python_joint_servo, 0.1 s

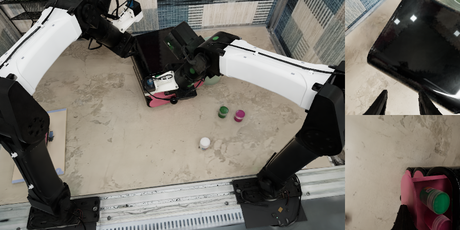R joints 40 91 78 -49 -11 -64, 281 -32 165, 22 44 -87, 92 20 33, 0. L joints -25 110 111 -58 11 20, 427 72 219, 38 -40 -83, -74 -67 -1, 44. Camera -123 0 714, 51 -6 -86, -12 -99 0
right.servo_j([0.692, 1.588, 1.356, -0.850, -0.197, -1.111])
right.gripper.move(0.000)
left.servo_j([-0.436, 1.914, 1.930, -1.014, 0.196, 0.350])
left.gripper.move(0.044)

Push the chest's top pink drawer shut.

right.servo_j([0.648, 1.732, 1.509, -0.866, -0.208, -1.175])
left.gripper.move(0.043)
